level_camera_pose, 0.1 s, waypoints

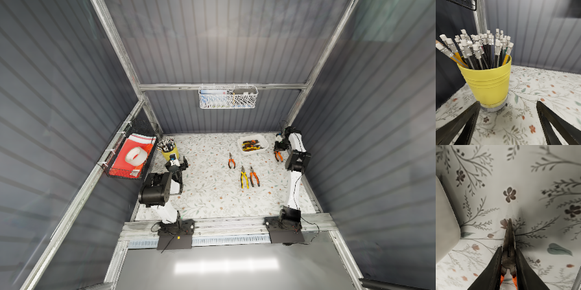R 491 868 666, -17 97 17, 98 17 2, 18. L -288 766 509, -25 16 96, 96 -4 26, 89. Camera 884, 0 77 64, 100 0 0
R623717417483597517598517502018 L428692377475516596596496526089

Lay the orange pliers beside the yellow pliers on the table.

R623717417482597517598518502000
